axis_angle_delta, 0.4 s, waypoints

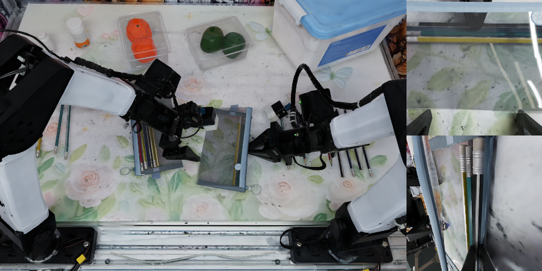R 225 -134 14, 13 81 -57, -10 -56 -82, 6. L 245 -9 14, -11 -68 -72, -99 16 0, 90. Camera -119 -8 704, 48 -2 -88, 0 -100 2

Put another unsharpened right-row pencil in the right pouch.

right position: 0.3 0.4 0.0; rotation: -0.01 -0.97 -0.24 0.8; gripper: 0.0
left position: 0.0 0.0 0.0; gripper: 9.0
